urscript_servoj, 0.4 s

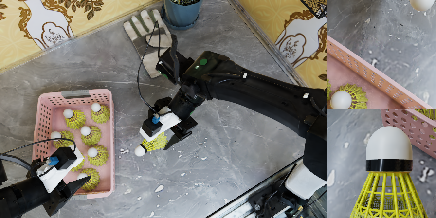R joints 20 107 79 -58 -48 -81, 286 -64 123, -21 70 -69, 97 25 -4, 62. L joints -9 87 67 -53 43 63, 293 137 172, 10 -71 -70, -98 -17 4, 45. Camera 159 -3 745, 28 -16 -95, -49 -87 0
servoj([0.3562, 1.8675, 1.3748, -1.0122, -0.8353, -1.4122]) # right
rq_move(83) # right
servoj([-0.1624, 1.5251, 1.1737, -0.9223, 0.7557, 1.0968]) # left
rq_move(130) # left

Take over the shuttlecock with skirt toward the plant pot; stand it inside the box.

servoj([0.3827, 1.9122, 1.3687, -0.7783, -1.0253, -1.2381]) # right
rq_move(97) # right
servoj([-0.1432, 1.4719, 1.1308, -0.7990, 0.9086, 1.0233]) # left
rq_move(127) # left
